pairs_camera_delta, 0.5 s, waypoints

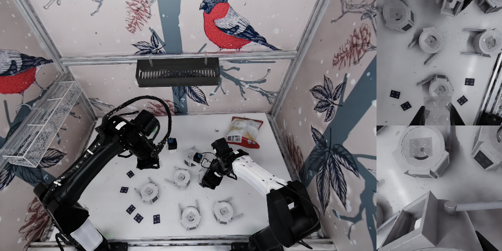R 86 236 846, -41 51 76, 48 -59 65, 78. L -123 145 718, 31 57 76, 25 72 -64, 28. Camera 895, -3 -65 -76

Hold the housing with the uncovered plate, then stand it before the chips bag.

R: position x=-50 y=-36 z=-38 rotation rx=+0.8 ry=-18.7 rz=+22.3 grip=-12 | L: position x=+0 y=+0 z=+0 grip=-5
